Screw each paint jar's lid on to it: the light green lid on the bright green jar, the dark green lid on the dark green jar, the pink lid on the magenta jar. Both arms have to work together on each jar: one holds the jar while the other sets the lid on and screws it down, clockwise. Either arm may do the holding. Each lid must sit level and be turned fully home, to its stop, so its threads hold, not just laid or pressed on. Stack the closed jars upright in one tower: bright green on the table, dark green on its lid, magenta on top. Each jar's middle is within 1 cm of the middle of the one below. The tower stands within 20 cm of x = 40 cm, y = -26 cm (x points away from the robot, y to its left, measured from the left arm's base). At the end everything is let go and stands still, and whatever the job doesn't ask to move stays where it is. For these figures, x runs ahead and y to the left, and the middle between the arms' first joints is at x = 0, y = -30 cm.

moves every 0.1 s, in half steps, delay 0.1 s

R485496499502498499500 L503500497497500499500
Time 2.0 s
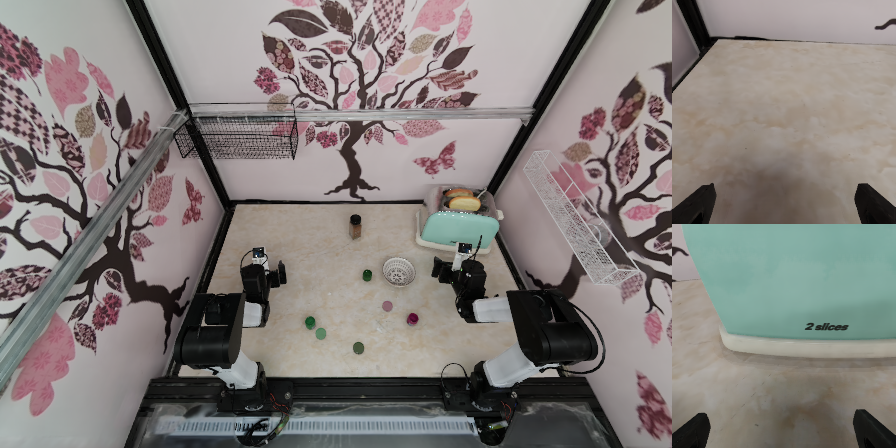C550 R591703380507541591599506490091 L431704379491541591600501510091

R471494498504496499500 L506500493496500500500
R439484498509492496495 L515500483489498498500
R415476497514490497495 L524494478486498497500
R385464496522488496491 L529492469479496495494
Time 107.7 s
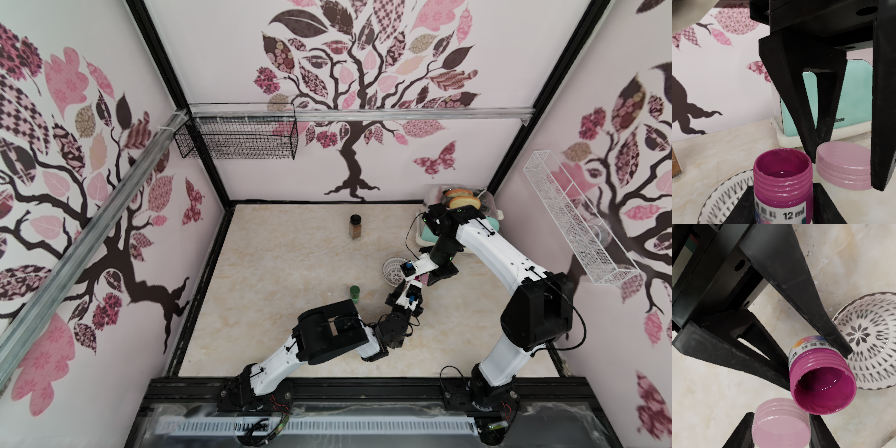C550 R560684349484598488465506594034 L551688354542491590591510459033

L504504499
L504504499
R502496499 L501506497
R502492499 L499508498
R504484500 L494516496
R507474502 L490522495500504504500
R505472502 L493532492497510508500
R507474502 L496542491494514513500
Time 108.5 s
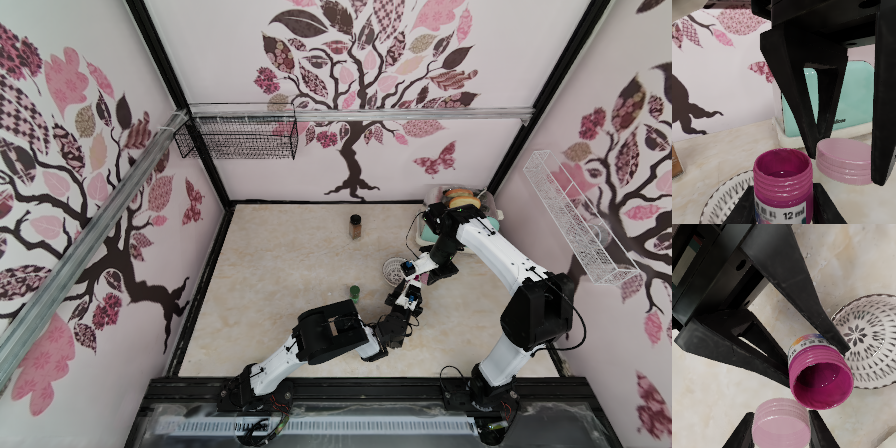C550 R559682349482598488464504593034 L551688354542491590590510459033

R513492501498502494490 L503536492494514513500
R526508501496504489490 L504526494497510508500
R529516502497506486490 L507514497
R529518504496506484490 L508506499
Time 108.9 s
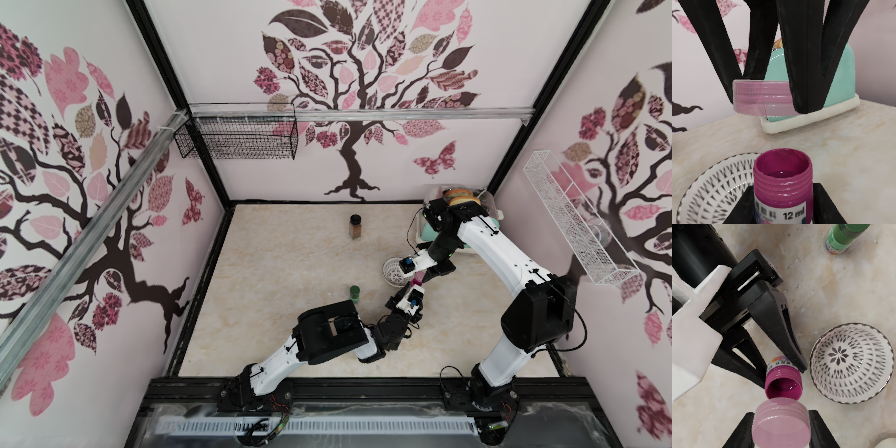C550 R554679349473596488460500592034 L554694352552498585584516449033

R534520504497508482490 L506500500499494498500
R536522505496508480490 L505490502500492496500
R542522507496510480490 L496486506502492493500
R542522507498510477490 L487486511503490490500
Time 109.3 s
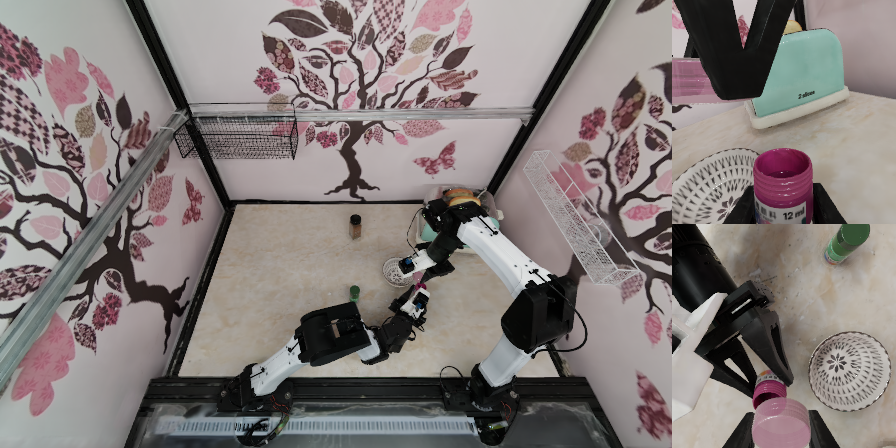C550 R553678348471595488459499591034 L558696350555500584582518446033

R544522509498510477490 L482488514503490490500
R544522509498510477490 L482488514503490490500
R542520509498510477490 L482484514503490490500
R537518507498508479490 L482482514503490490500
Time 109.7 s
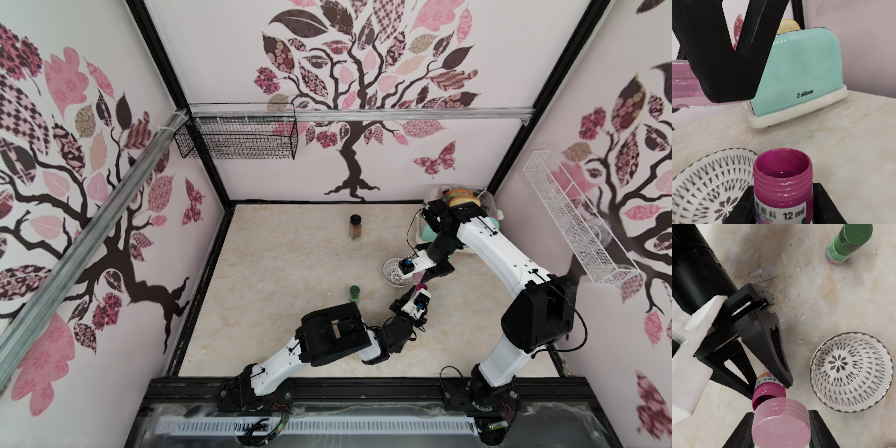C550 R553679348472595487459500591034 L558697350555501584582519446033

R533516507499506481490 L483482511503490490500
R523514504499504486490 L486484508503492490500
R516510502498502490490 L489488504502494493500
R508508499498500494490 L493494503
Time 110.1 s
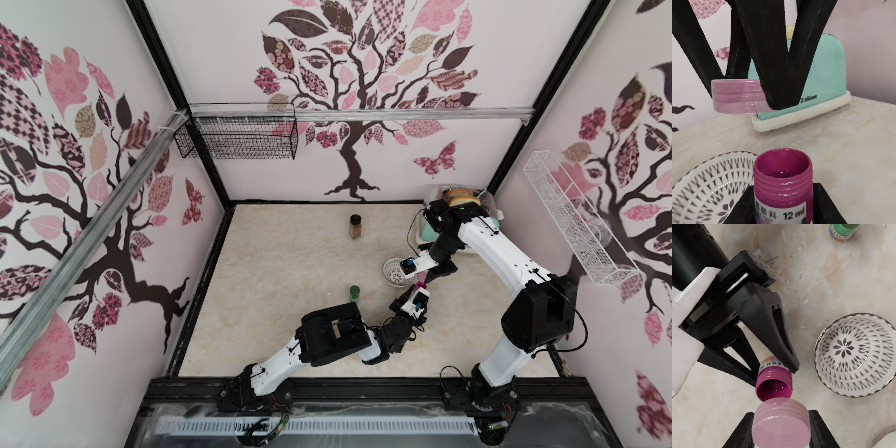C550 R557680349478597489461502592034 L557695350553498585584516448033

R504508499 L496500501
R501506497 L498504501
L500504500
L499504498
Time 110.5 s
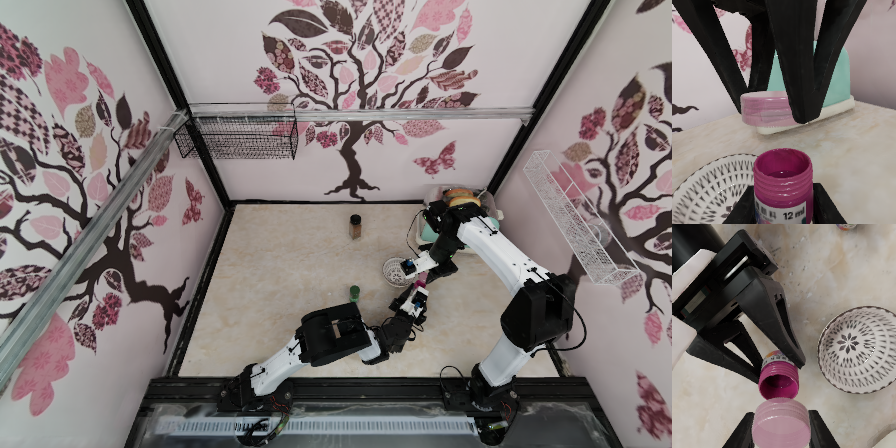C550 R558681349480597488462503592034 L557694350552497586585515449033

L499504498
L499504498
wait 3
R497502499
R497506497
R495514498
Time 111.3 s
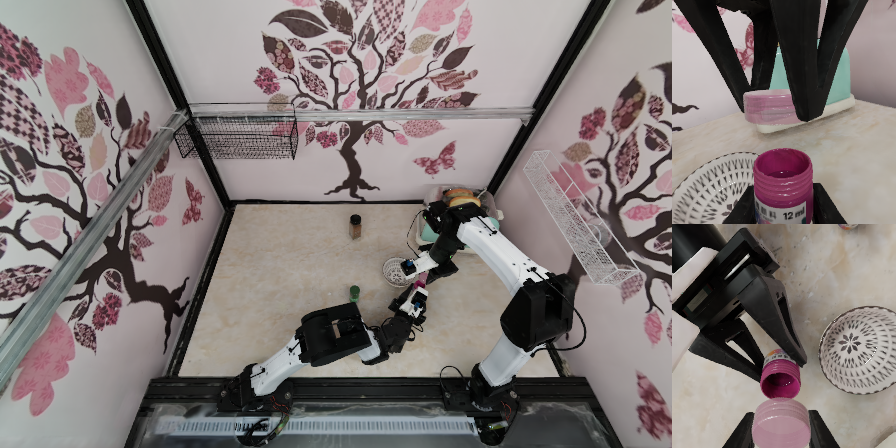C550 R558681349481597487462504592033 L556694350552497586585515449033

R493518498
R491516504503500503490
R490514506506500504490
R489508511507500506490
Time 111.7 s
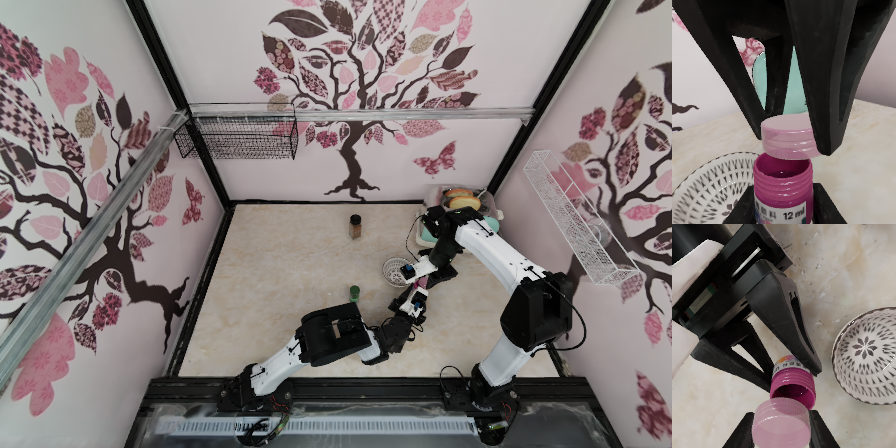C550 R559685347482597484462508592033 L556694350552497586585515449033

R489504511507500506490
R489498511508500505490
R489496511508500503490
R490494508506500504490
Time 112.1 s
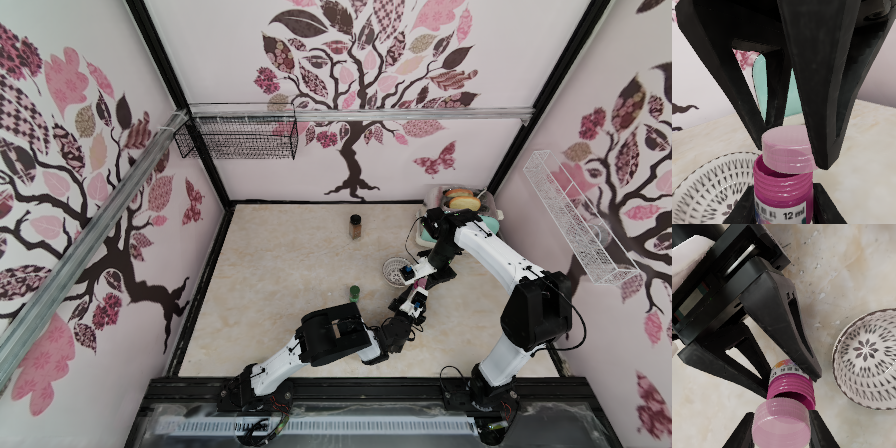C550 R558687347481597484462507592033 L556694350552497586585515449033

R493492509506500504490
R493492509506500504490
R492492507506500504490
R494492507505500502490
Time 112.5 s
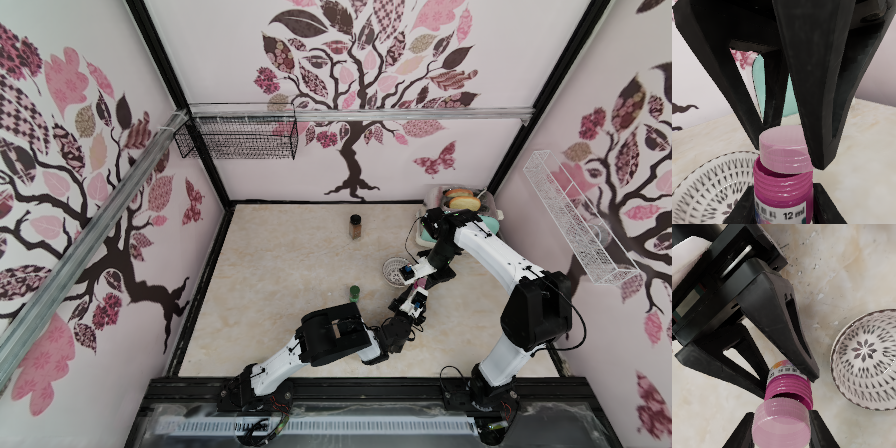C550 R558687348480597485462507592033 L556695350552497586585516449033

R495494504
R497494503
R498494501
R498494501
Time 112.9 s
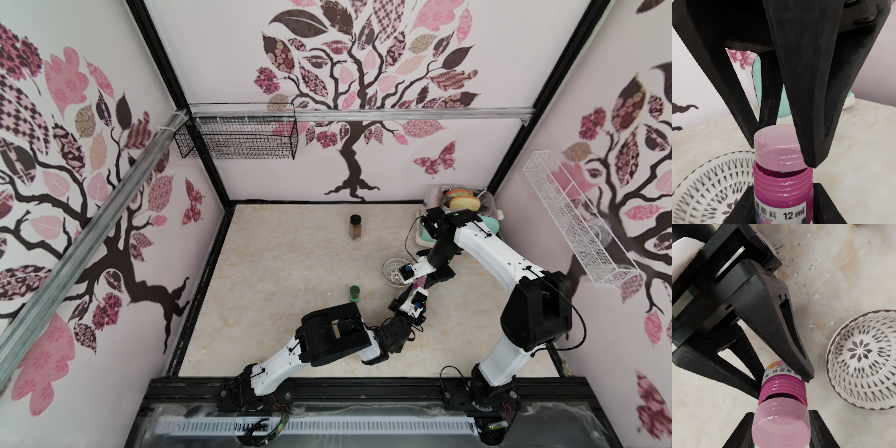C550 R558687348480597486462505592033 L556695350552497586585516449033

R498494501
R498494501
R500496500
hold
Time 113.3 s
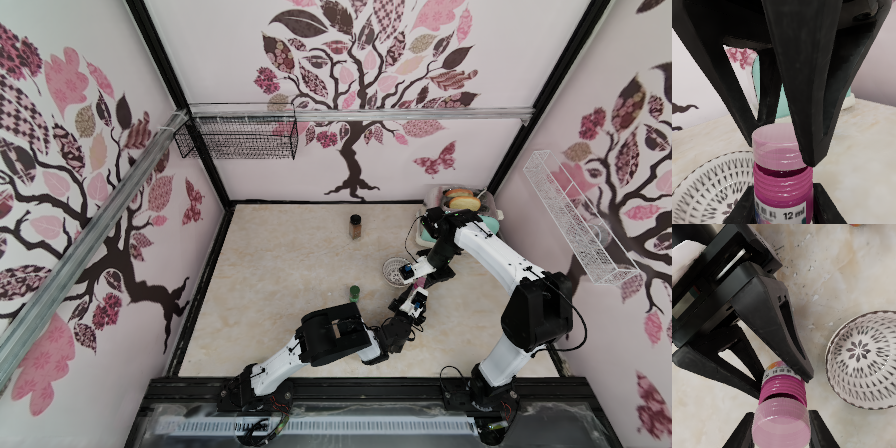C550 R558687348480597487462505592033 L556695350552497586585516449033

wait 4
R500502500
R498504501
R497510499
R495516498500502500490
R494522496497508499490
R495530493495516498490
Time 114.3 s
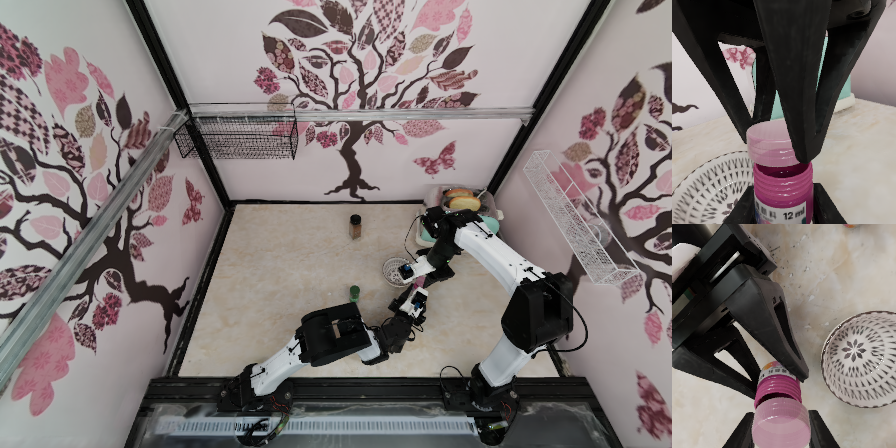C550 R557687349479597488463503593033 L556695350552497586585516449033

R495530493493518498490
R497526493495518498490
R497520497497512499490
R497514497497506499490
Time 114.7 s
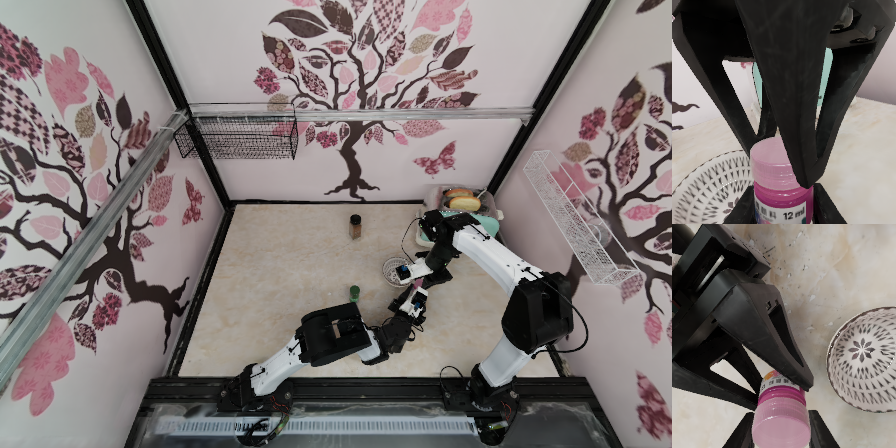C550 R556689348479597488470505595033 L556695350551498586585516450033

R499512498 L503496501
R499514498 L503496501
R499512496 L502496499
R499512496 L502496499
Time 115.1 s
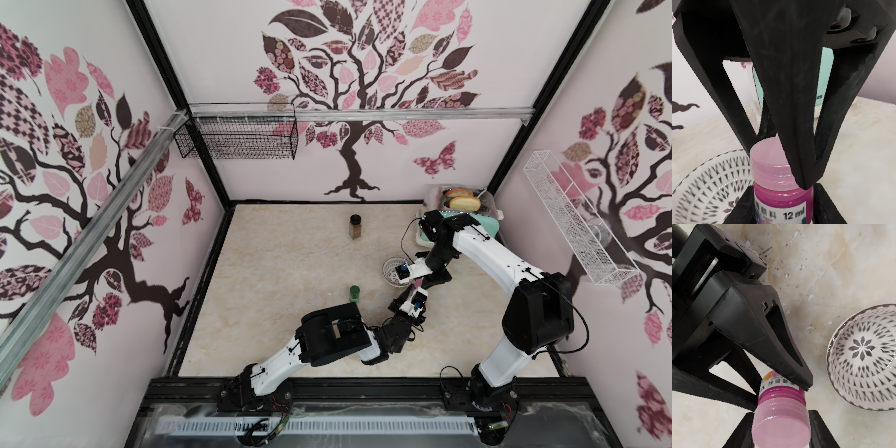C550 R556689348479597488472506596033 L556695350551498586585516450033

R499512496 L502494499
R499510496 L502492499
R499506496 L502490499
R499504498 L503488501
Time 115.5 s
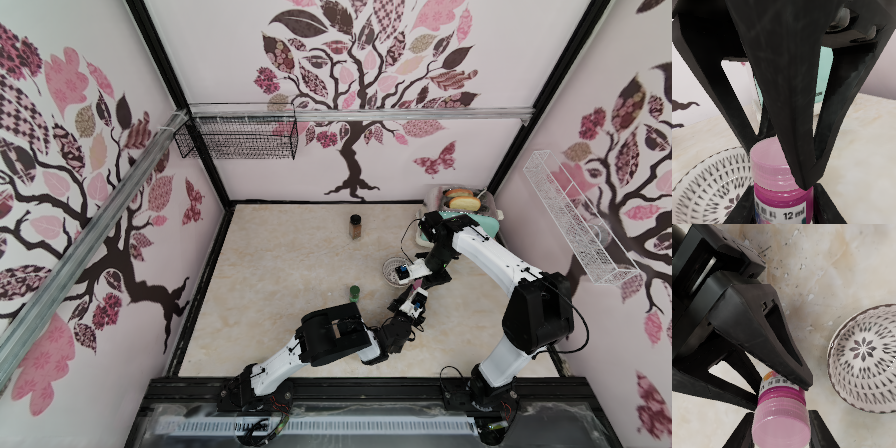C550 R556690348479597488472506596033 L556696350551499586585517450033

R499504498 L503488501
R499504498 L504488499
R499504498 L504488499
R499504498 L504488499
R499504498 L503488501
R499504498 L503488501
R499504498 L502488499
R499504498 L504490499
R499504498 L504490499
R499504498495516498490 L502490499
R499504498490532497490 L503490501
R499504498483570494490 L503490501
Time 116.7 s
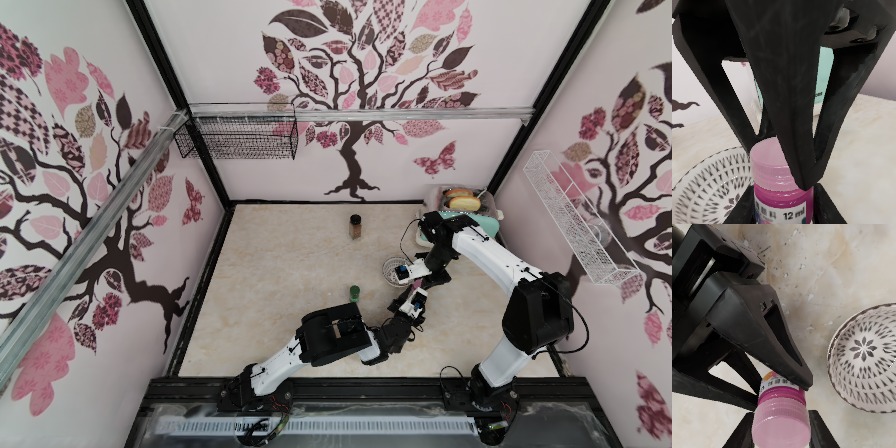C550 R556690348479597488475506597033 L556696350551499586585517450033

R499504498477600490490 L504490499
R502504499472626487490 L504490499
R502504499469640486490 L502490499
R502504499466648485490 L503490501
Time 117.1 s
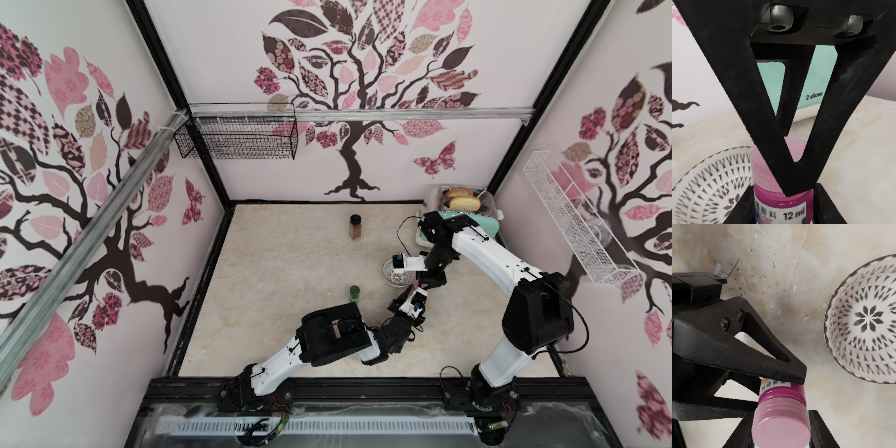C550 R556690348479597488519516597033 L556696350551499586585517450033

R502504499466652485490 L503490501
R502502499466650485490 L502490499
R502502499468648484490 L502490499
R502502499473624487490 L502490499
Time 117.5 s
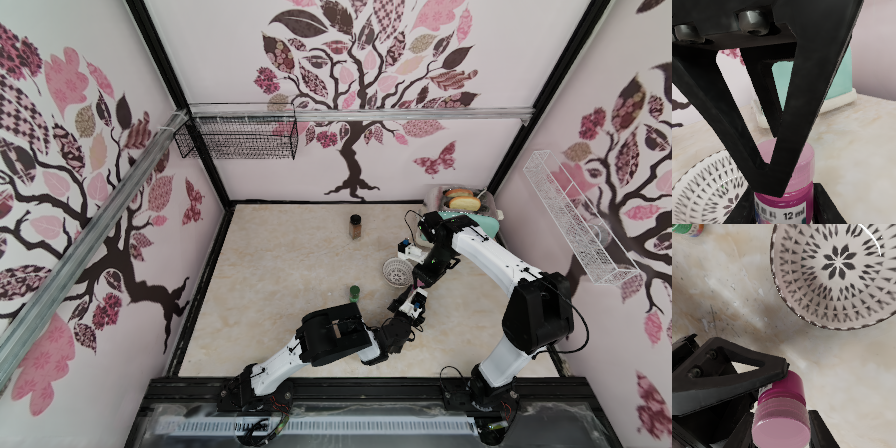C550 R556691348479597488578524558033 L556696350551499586585516450033

R502502499479600489490 L503492501
R504502499486564492490 L503496501
R504502500492538497490
R504502500497520497490
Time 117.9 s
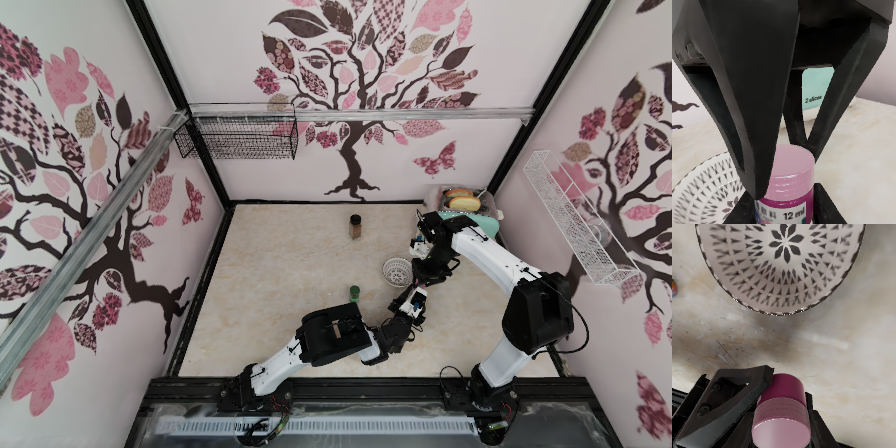C550 R556691348479597488596523516033 L556695350551498586585515450033

R504502500499512498490
R504500500500506500490
hold
hold
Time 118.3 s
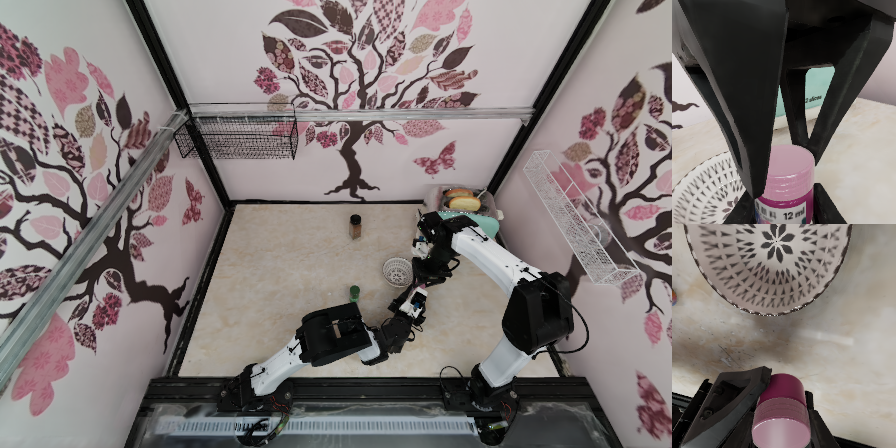C550 R556691348479597488597522510033 L556695350551498586585515450033

hold
R502500499497520499490
R502500499492538497490
R502500499484574493490
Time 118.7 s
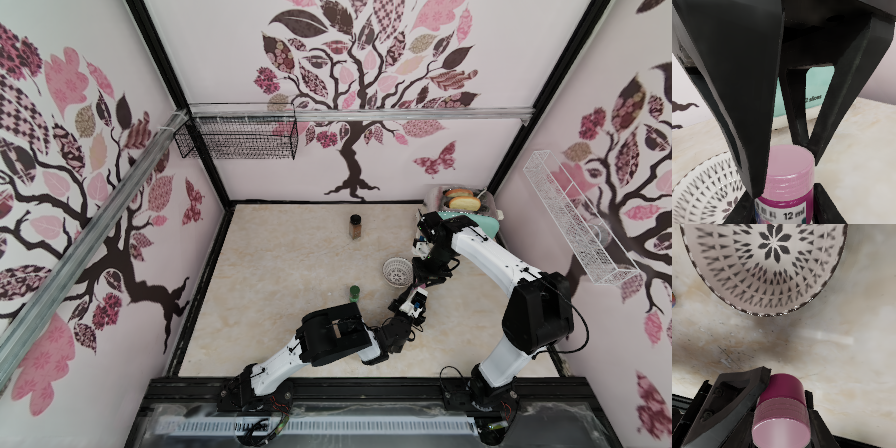C550 R556691348480597488597521507033 L556695350551498586585516450033

R502500499479604489490
R502500499473630487490
R502500499469642486490
R501498497468650484490
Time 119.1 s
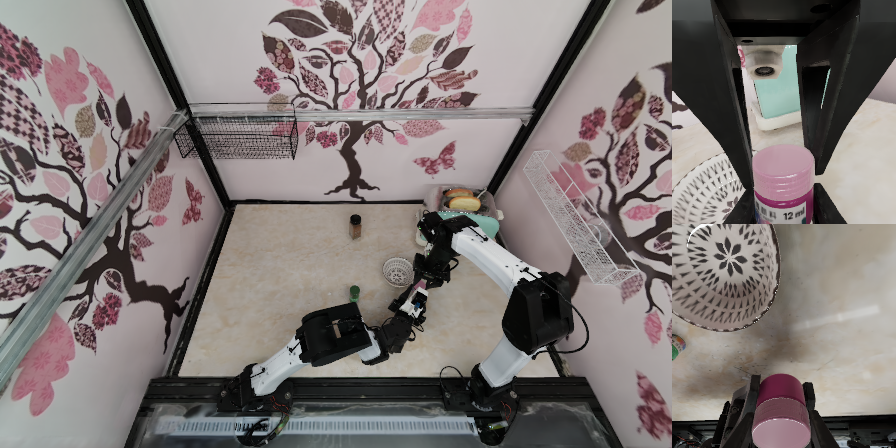C550 R556691349480597489591514460033 L556696351551498586585516450033

R501498497466656485490
R503496497466658483490
R503494497466656483490
R503494497471632486490
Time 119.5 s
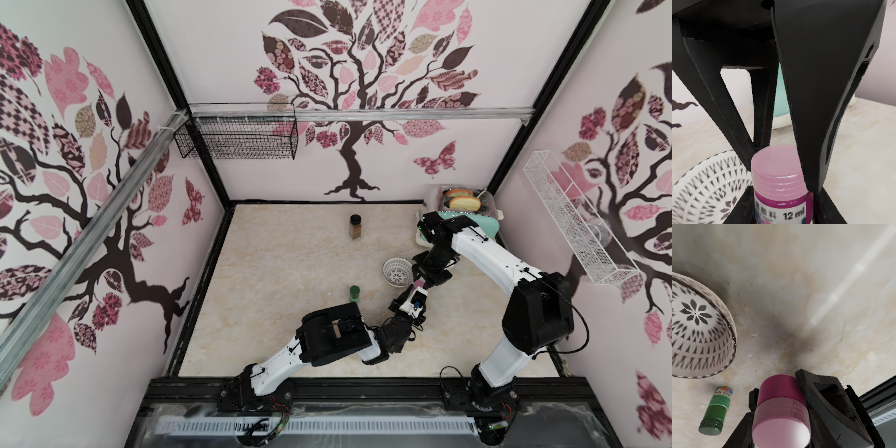C550 R557691349480597489544499410033 L556695351551498586585514450033

R502494495476610488490
R501494497482580492490 L494500502
R501494497488554496490 L493498503
R501494497491538499490 L493500503
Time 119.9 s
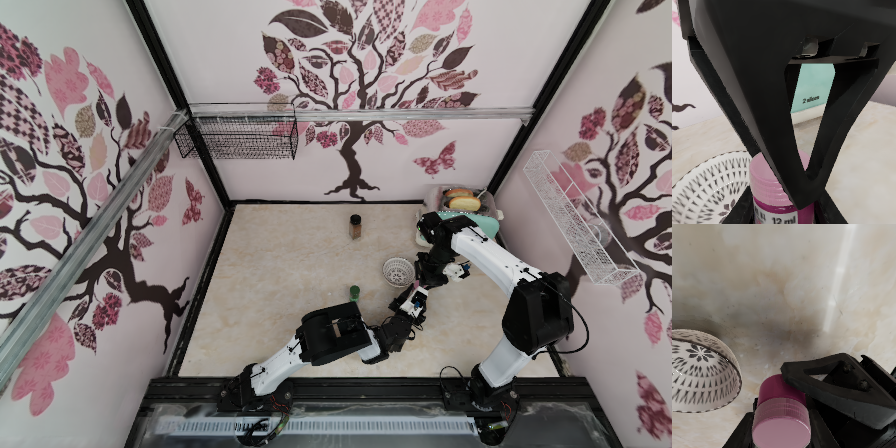C550 R557691348481598489502489401033 L557695351553498585584515448034

R502494499493528498490 L493500503
R502494499494522500490 L493500503
R502494499496520500490 L494500502
R501494497496516500490 L494500502
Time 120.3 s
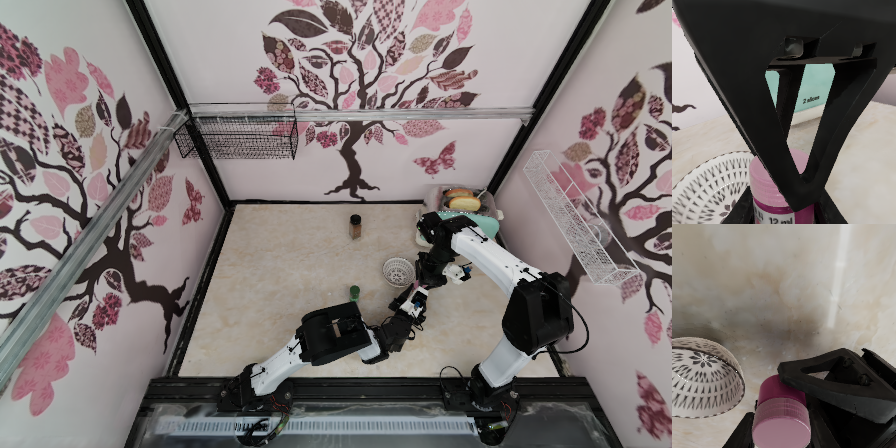C550 R557691348481598489496488401033 L557695351552498585584516448034

R501494497496514501490 L494500502
R501496497496510501490 L494500502
R503496497498506501490 L496502501
R503496497 L496502501
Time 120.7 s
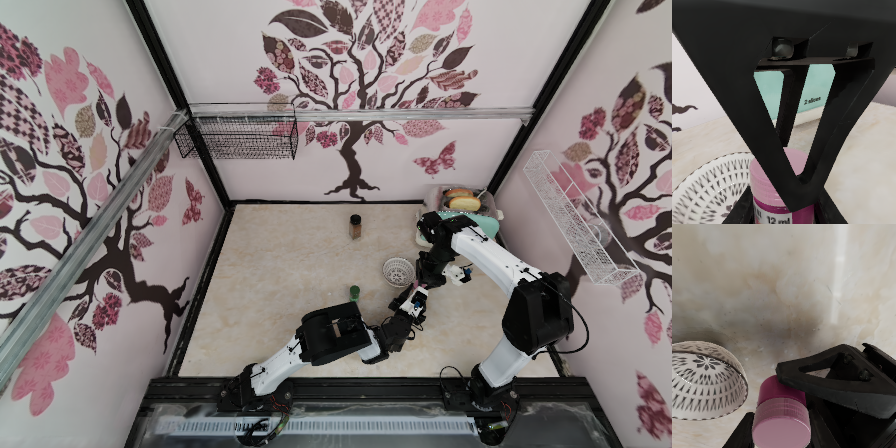C550 R557691349481598489489487401033 L557695351552497585585516449034

R503498497 L497504499
R503498497 L498504501
R503498497 L497504499
R503498497 L498504501
R503498497 L498504501498498501531
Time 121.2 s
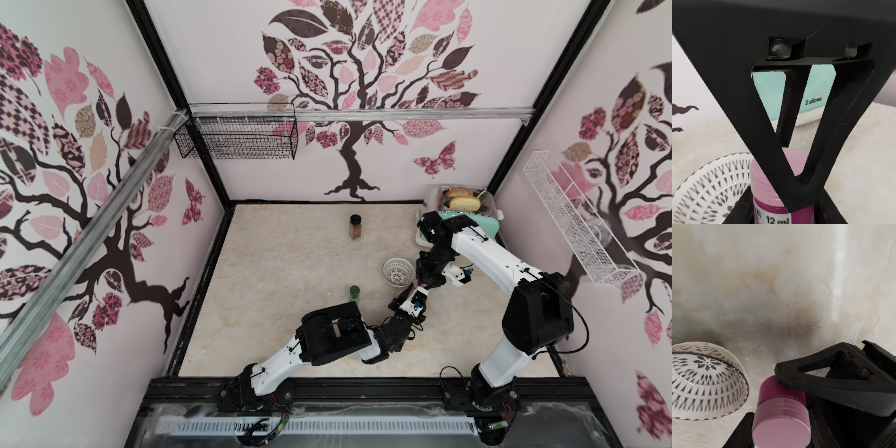C550 R556690349480597489488487402033 L556695351552497586585516449033

R503498497 L498502501498500501531
R504500500502494499490 L499514498496500506518
R505500509507494497490 L501552497493502516500
R504502511507494497490 L499566492491502521500
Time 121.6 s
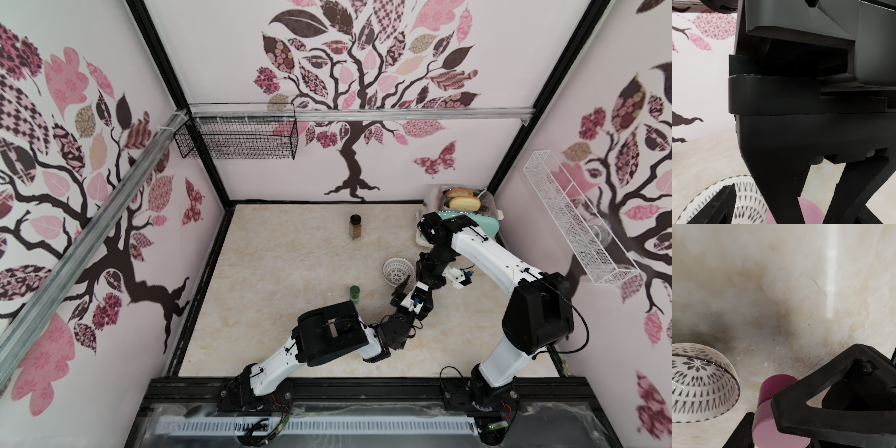C550 R556690347478597486487483402033 L556686351550490586587510451063

R504502511507494497490 L495564487491502521500
R504500511507494497490 L487560473493502520500
R502500512506496498490 L480552459492502518500
R491496521507492497490 L477538451493502516500
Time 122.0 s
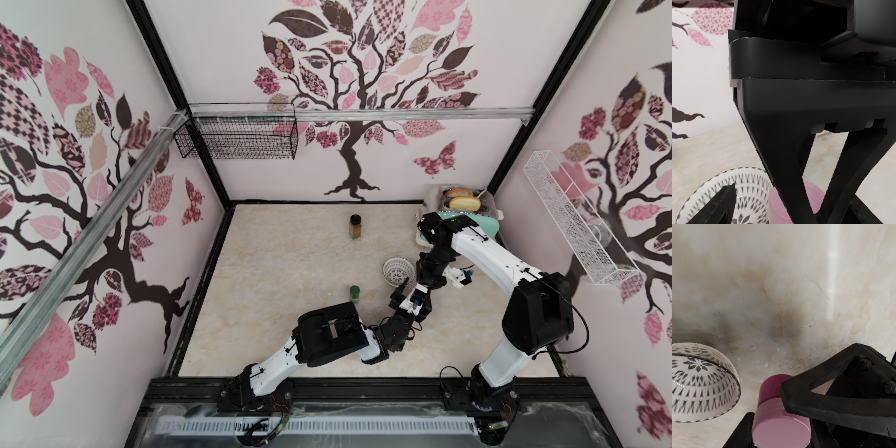C550 R556690347479597486489484402033 L555689350550493586586513451063

R480492531507486497490 L477516451495502510500
R460486552509476496490 L480502465
R445484562509468495490 L484502476
R423486551507456491490 L489510487
